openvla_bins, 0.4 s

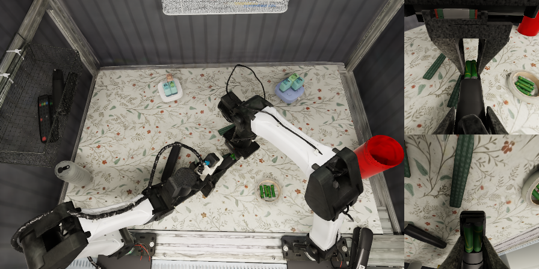R 113 65 795, -7 52 85, 63 68 -37, 20. L 54 110 776, 73 -35 58, 63 69 -37, 34. Camera 868, -6 -43 -90

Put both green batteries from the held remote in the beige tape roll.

129 126 125 128 128 128 0 128 127 128 128 128 128 0
